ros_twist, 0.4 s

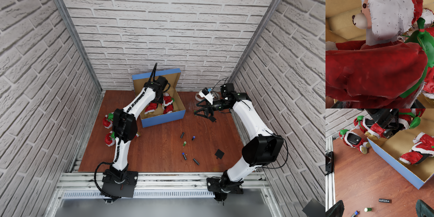R 352 -117 276, 11 84 -54, 91 -30 -28, 92. L 464 159 192, 46 15 -87, 13 -99 -10, 69. Camera -135 83 886, 61 1 -79, 7 -100 4

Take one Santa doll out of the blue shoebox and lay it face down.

right_twist: {linear: {x: -0.001, y: 0.000, z: 0.002}, angular: {x: -0.01, y: 0.00, z: -0.01}}
right_gripper: {position: 0.093}
left_twist: {linear: {x: -0.079, y: -0.074, z: 0.075}, angular: {x: -0.40, y: -0.16, z: 0.03}}
left_gripper: {position: 0.058}
